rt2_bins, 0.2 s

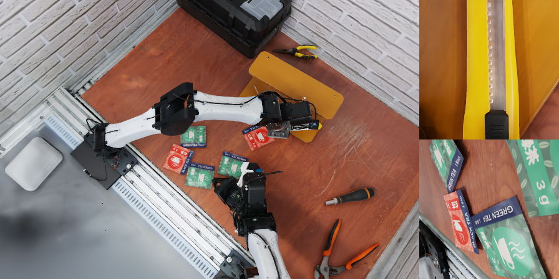R 146 -36 62, 3 78 -63, -4 -63 -78, 0. L 451 -72 29, 44 -8 -89, -76 -56 -33, 32. Camera 32 -116 957, 22 20 -96, 66 -75 0

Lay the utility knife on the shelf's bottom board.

0 128 128 128 128 128 128 255 128 128 129 128 128 128 169
